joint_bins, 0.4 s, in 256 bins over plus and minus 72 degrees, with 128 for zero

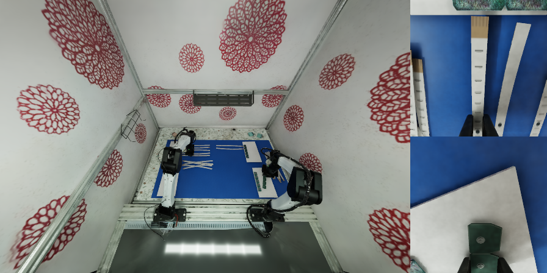R joints -16 95 53 -50 0 5, 253 -376 21, 0 0 -100, -35 -94 0, 23. L joints -12 132 106 -65 0 -102, 430 208 25, 0 0 -100, 100 -1 0, 8. Camera -94 83 881, 65 0 -76, 0 -100 0

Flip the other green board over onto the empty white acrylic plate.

128 125 139 114 128 128 48 128 128 128 128 128 128 13
